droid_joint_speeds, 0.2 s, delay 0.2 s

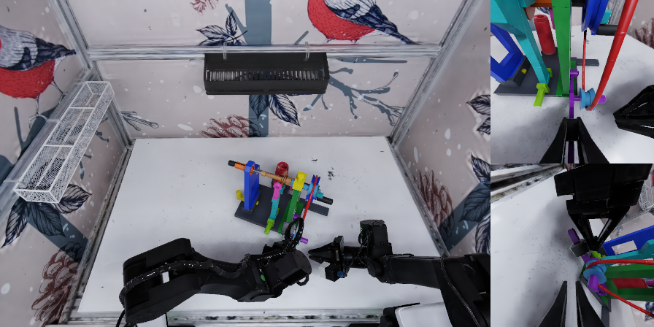R joints 8 79 13 17 -56 -95, 210 -132 59, 24 88 -42, 70 15 70, 13. L joints -71 100 47 9 -40 -34, 230 -48 84, 79 -31 -53, -36 -93 0, 14. Camera -126 71 876, 65 0 -76, -1 -100 0

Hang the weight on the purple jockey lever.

[0.00, 0.00, 0.00, 0.00, 0.00, 0.00, 0.86, 0.01, 0.00, 0.02, 0.01, 0.00, 0.00, 0.90]
